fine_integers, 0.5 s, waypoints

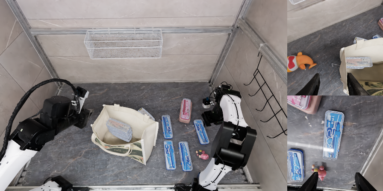R 305 -415 132, 3 -2 -100, 19 -98 2, 63. L 268 185 325, 76 -23 -60, -38 -91 -13, 45. Camera -130 -61 886, 65 0 -76, 0 -100 -1
30544,-41505,13237,31076,2942,391,6298,26752,18513,32501,26882,-6347,13752,4482

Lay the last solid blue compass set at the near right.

30700,-41421,14450,31224,2958,-110,6184,26342,18828,33108,26876,-6404,13698,4508
